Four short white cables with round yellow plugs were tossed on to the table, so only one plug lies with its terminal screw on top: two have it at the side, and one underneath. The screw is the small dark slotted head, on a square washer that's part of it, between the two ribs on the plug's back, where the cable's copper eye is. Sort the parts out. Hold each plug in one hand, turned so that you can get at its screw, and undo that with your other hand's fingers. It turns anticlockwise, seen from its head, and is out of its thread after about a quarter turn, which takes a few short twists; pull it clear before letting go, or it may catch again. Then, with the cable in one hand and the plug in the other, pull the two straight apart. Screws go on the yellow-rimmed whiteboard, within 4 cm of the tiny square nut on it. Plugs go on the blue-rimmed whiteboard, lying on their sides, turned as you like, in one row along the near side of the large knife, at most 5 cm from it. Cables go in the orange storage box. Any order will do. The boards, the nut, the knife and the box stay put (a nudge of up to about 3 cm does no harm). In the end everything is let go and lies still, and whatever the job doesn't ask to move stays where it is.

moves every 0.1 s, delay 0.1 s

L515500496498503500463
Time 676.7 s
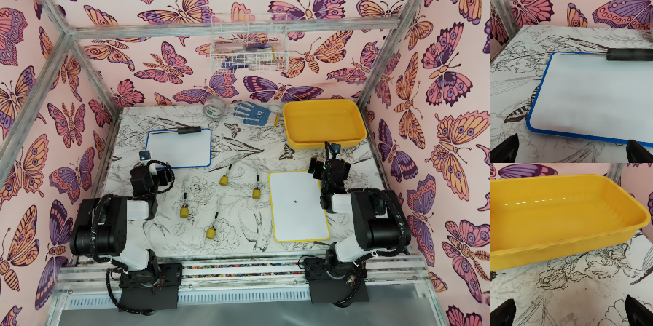C559 R581722388522541588597495478094 L415724384487543590599501514093

L529500493495506500463
L540499490494509500480
L542497489494508501500
L539498488493507501500
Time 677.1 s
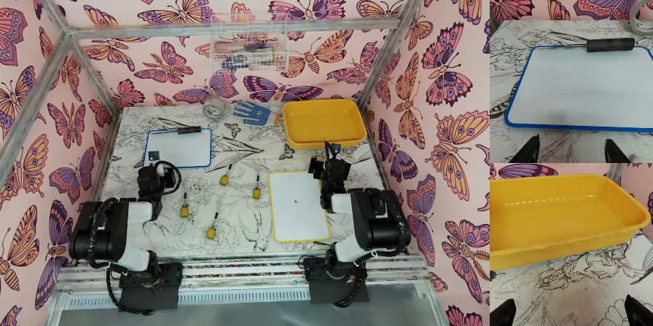C559 R581722388522541588597495478094 L426725381496547588600502503057

L537499489493506501500
L537497490493506500500
L538493492494506500500
L538492493494506500500
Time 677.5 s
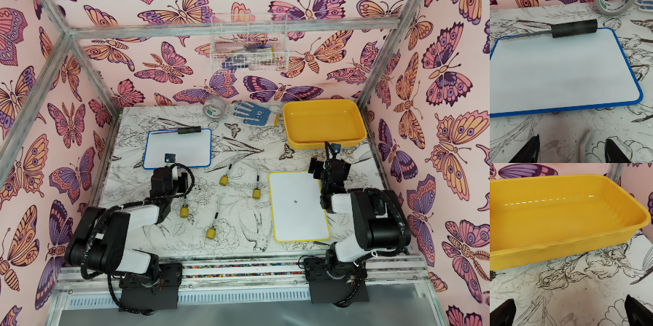C559 R581722388522541588597495478094 L441727377505555583600503491057

L538493492494506500500
L538494492494505500500
L537494491494505500500
L538495492494505500500
